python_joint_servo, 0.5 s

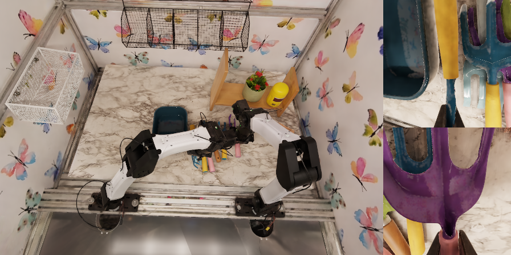R joints 17 93 61 -53 2 18, 277 -221 60, 7 0 -100, -2 -100 0, 20. L joints -66 125 108 -82 -21 -64, 215 -23 87, 26 30 -92, -3 -95 -32, 8. Camera -126 -6 914, 48 0 -88, 3 -100 2
right.servo_j([0.301, 1.622, 1.062, -0.930, 0.039, 0.310])
right.gripper.move(0.020)
left.servo_j([-1.146, 2.190, 1.888, -1.437, -0.369, -1.116])
left.gripper.move(0.008)

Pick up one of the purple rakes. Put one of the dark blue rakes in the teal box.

right.servo_j([0.307, 1.571, 1.230, -1.161, 0.041, 0.312])
right.gripper.move(0.014)
left.servo_j([-1.128, 2.093, 1.951, -1.523, -0.316, -1.091])
left.gripper.move(0.001)
